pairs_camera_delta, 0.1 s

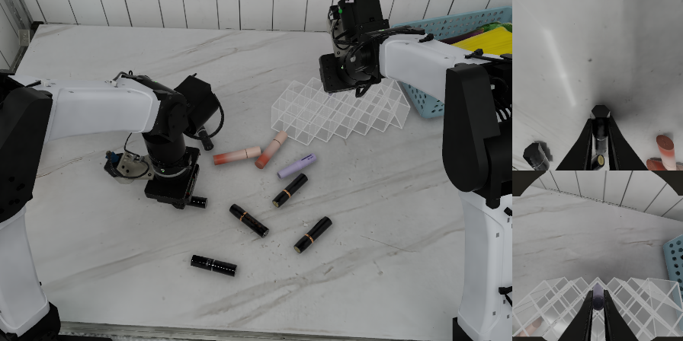R 155 -181 917, -13 -3 99, 98 -18 12, 17. L -134 47 836, 1 57 82, 20 -81 56, 20. Camera 728, -1 -57 -82

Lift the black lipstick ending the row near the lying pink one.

R: position x=+0 y=+0 z=+0 rotation rx=+0.0 ry=+0.0 rz=-0.1 grip=-5 | L: rotation rx=+0.0 ry=-0.1 rz=+0.0 grip=-9
